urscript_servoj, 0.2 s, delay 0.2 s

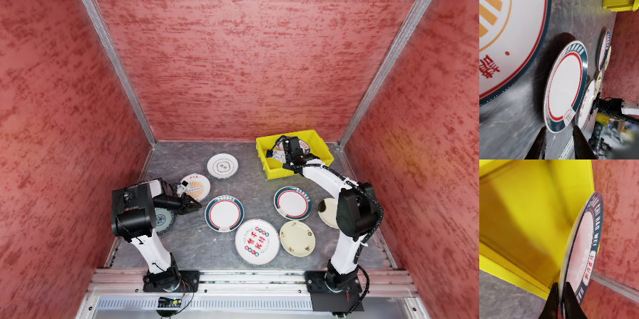R joints 21 108 85 -23 24 -62, 498 -194 163, 73 -18 -66, 63 -20 75, 5. L joints 16 105 55 -54 56 18, 279 239 62, 9 -84 -54, 4 -54 84, 27. Camera -121 59 889, 64 -1 -77, 0 -100 1
servoj([0.3583, 1.8824, 1.4763, -0.4024, 0.4264, -1.0847]) # right
rq_move(242) # right
servoj([0.2829, 1.8354, 0.9626, -0.9410, 0.9814, 0.3135]) # left
rq_move(181) # left

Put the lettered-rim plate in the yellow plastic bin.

servoj([0.3337, 1.9135, 1.5060, -0.4382, 0.4723, -1.0487]) # right
rq_move(255) # right
servoj([0.2963, 1.8145, 0.9314, -0.9718, 0.9354, 0.3499]) # left
rq_move(178) # left
